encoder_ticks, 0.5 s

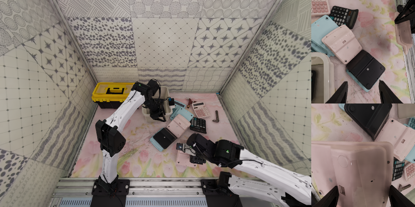R joints 58 61 54 -64 18 -26, 160 -146 158, 42 11 -90, 90 -20 40, 78. L joints -30 119 125 -85 36 56, 322 9 227, -16 -60 -79, -98 5 17, 49. Camera -44 60 799, 63 0 -77, 0 -100 0
2709,2738,2667,1323,2253,1754,78,1706,3401,3474,1080,2453,2685,49

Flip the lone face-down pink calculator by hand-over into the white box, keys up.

2733,2587,2614,1530,2555,1196,57,1684,3377,3426,1068,2512,2682,50
